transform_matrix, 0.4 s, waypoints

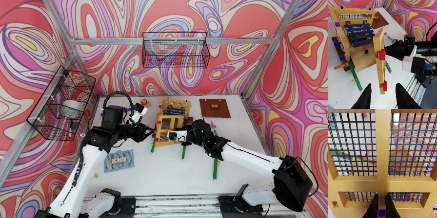R 311 -5 201, 62 63 -46, 69 -16 71, 12. L 255 127 303, 42 -72 -56, -64 -67 38, 34. Camera -119 63 905, 63 -1 -77, -2 -100 -1
right matrix: -0.377 0.689 0.619 0.311 0.757 -0.156 0.635 -0.005 0.534 0.707 -0.463 0.201; gripper: 0.012
left matrix: 0.649 -0.636 0.417 0.255 -0.197 -0.671 -0.715 0.127 0.735 0.382 -0.561 0.303; gripper: 0.034

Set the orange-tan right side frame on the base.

right matrix: -0.414 0.654 0.633 0.314 0.722 -0.188 0.666 0.003 0.554 0.733 -0.394 0.221; gripper: 0.000
left matrix: 0.649 -0.636 0.417 0.255 -0.197 -0.671 -0.715 0.127 0.734 0.382 -0.561 0.303
